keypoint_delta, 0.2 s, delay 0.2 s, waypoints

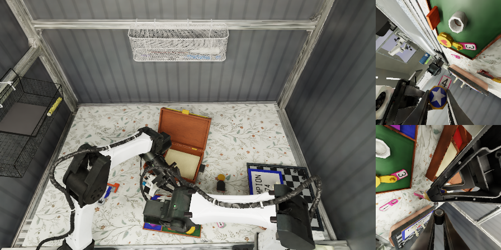R 11 715 298, 16 67 73, -23 -69 68, 17. L -34 743 310, 64 43 -64, 34 59 73, 33. Camera 882, 0 77 63, 100 0 0

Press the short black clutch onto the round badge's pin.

R497507501499488512506512488 L500500500489481476511520524
